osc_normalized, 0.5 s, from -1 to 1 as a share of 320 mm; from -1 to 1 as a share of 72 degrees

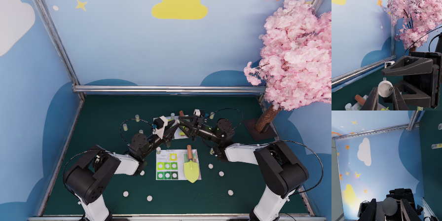R 367 -7 236, 38 92 9, -11 14 -98, 35. L 355 15 234, 64 -75 18, -76 -65 0, 22. Camera -129 64 895, 65 -1 -76, 0 -100 1

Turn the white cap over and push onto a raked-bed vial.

[-0.001, 0.003, 0.001, 0.000, 0.000, 0.000, 0.31, 0.000, 0.000, 0.000, 0.000, 0.000, 0.000, 0.84]
